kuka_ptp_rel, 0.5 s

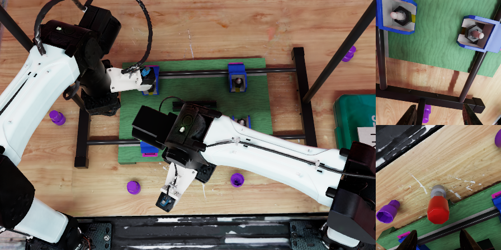R joints 66 107 90 -72 0 -85, 151 14 112, 1 0 -100, 50 87 0, 50. L joints -20 99 84 -76 -1 57, 294 201 133, 0 0 -100, -97 -23 0, 49. Camera -7 3 846, 32 3 -95, -1 -100 -3

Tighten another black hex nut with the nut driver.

R: PTP_REL {A1 -0.08, A2 0.00, A3 -0.12, A4 0.15, A5 0.00, A6 -0.08}
L: GRIP(49.9)
